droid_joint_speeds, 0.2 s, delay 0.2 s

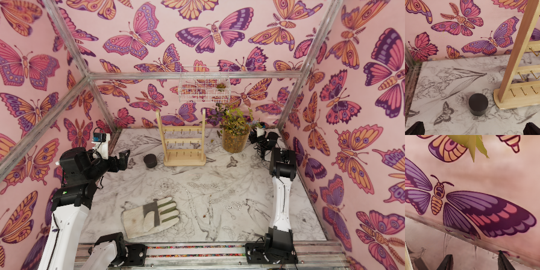R joints -13 158 104 52 -40 -3, 668 -352 62, 90 44 -1, 44 -90 2, 41. L joints 11 47 50 -26 18 8, 302 312 310, 92 -13 -36, -14 -99 0, 91. Camera -129 -28 851, 69 -1 -72, -1 -100 0

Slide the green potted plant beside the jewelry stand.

[0.04, 0.56, 1.21, -0.71, -0.42, -0.09, 0.56, 0.00, 0.00, 0.00, 0.00, 0.00, 0.00, 0.00]
